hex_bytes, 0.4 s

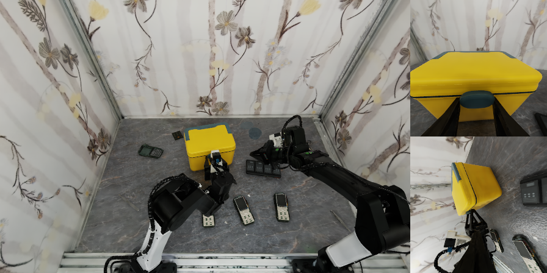R 183 722 491, -72 55 42, 47 83 -29, 0. L 23 788 517, -14 10 98, 99 0 14, 50. Camera 904, -1 78 63, 100 2 0

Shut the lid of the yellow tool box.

7FF7FB7FD7F7812810FFF7FC8037FB8108127F442F
